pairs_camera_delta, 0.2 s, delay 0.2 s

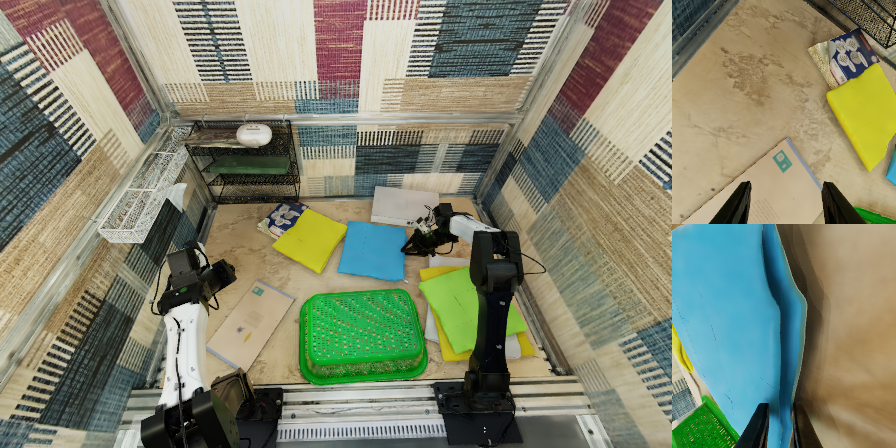R 257 99 1039, -65 40 64, 74 51 44, 18. L -319 138 801, -1 -8 100, 85 -53 -3, 50. Camera 890, -1 -63 -77

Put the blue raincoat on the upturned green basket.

R: position x=-5 y=+2 z=+0 rotation rx=-0.9 ry=+1.3 rz=-1.3 grip=-18 | L: position x=+0 y=+0 z=+0 grip=+1
